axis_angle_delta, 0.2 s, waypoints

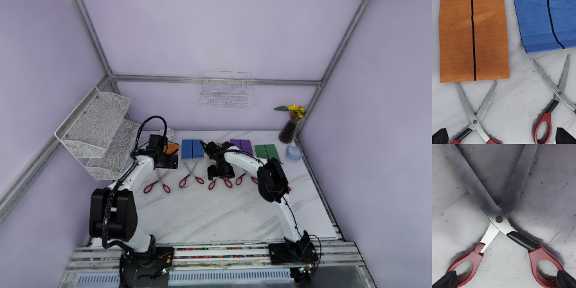R 346 -7 38, 3 0 -100, 11 -99 0, 81. L 386 268 133, 51 -5 -86, -7 -100 2, 93. Camera -146 67 867, 67 -5 -74, -4 -100 4

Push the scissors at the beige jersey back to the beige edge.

right position: -1.7 -0.2 -0.1; rotation: -0.37 0.93 0.00 2.7; gripper: 8.0
left position: -0.1 0.6 1.5; rotation: 0.29 -0.96 -0.04 3.1; gripper: 9.5
